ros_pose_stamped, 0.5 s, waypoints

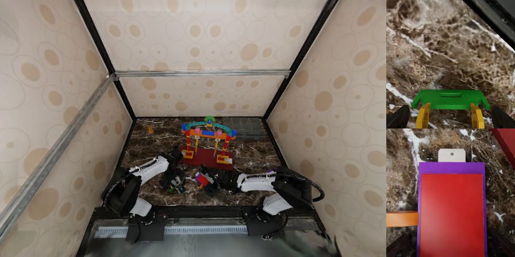R 171 -39 17, 32 40 -86, 78 -63 0, 90. L 160 171 52, -16 -12 -98, -62 79 0, 90. Camera -126 71 897, 65 -2 -76, -2 -100 0
right_pose: {position: {x: 0.1713, y: -0.0389, z: 0.0168}, orientation: {x: -0.871, y: -0.415, z: -0.237, w: 0.115}}
right_gripper: {position: 0.0903}
left_pose: {position: {x: 0.1597, y: 0.1713, z: 0.0524}, orientation: {x: 0.326, y: -0.940, z: 0.033, w: 0.094}}
left_gripper: {position: 0.0901}

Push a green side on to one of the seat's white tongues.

right_pose: {position: {x: 0.1713, y: -0.0389, z: 0.0168}, orientation: {x: -0.871, y: -0.415, z: -0.234, w: 0.116}}
right_gripper: {position: 0.0526}
left_pose: {position: {x: 0.1592, y: 0.1713, z: 0.0523}, orientation: {x: 0.326, y: -0.940, z: 0.033, w: 0.095}}
left_gripper: {position: 0.0442}
